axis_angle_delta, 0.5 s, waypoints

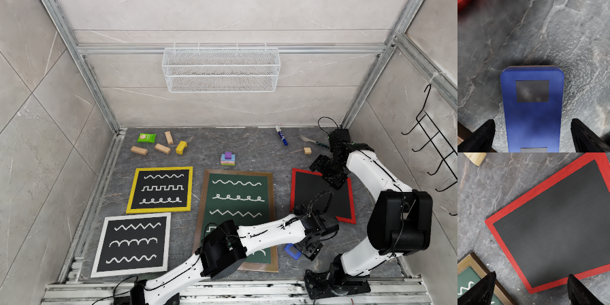R 342 -348 121, 26 -4 -97, -74 -65 -17, 77. L 137 -216 30, 11 -16 -98, -77 -64 1, 78. Camera -111 69 898, 62 -7 -78, -11 -99 1

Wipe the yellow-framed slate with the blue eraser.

right position: 0.0 0.0 0.0; rotation: -0.23 0.72 -0.66 0.4; gripper: 7.8
left position: 0.1 -0.2 -0.4; rotation: -0.85 -0.23 0.46 1.1; gripper: 7.8
